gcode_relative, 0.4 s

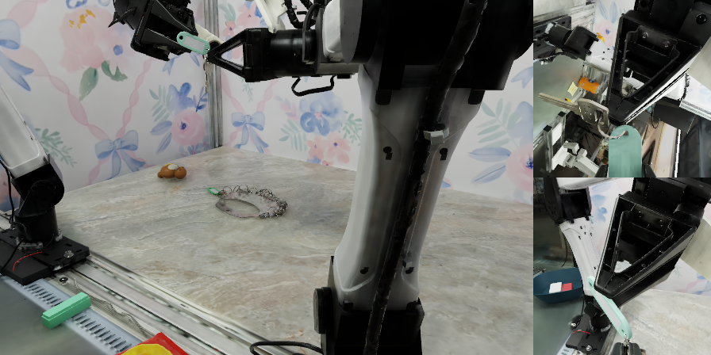R 164 14 333, -27 96 -5, 96 27 -2, 2. L 144 58 356, -24 -93 -28, 26 -34 91, 19. Camera -304 -423 361, 76 57 -31, 60 -80 -1

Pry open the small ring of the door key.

T1 G91 G1 X0.2 Y0.1 Z-0.1 A0.0 B0.0 C0.0 S0.0
T2 G91 G1 X0.0 Y0.2 Z-0.3 A-0.1 B0.5 C0.2 S33.5
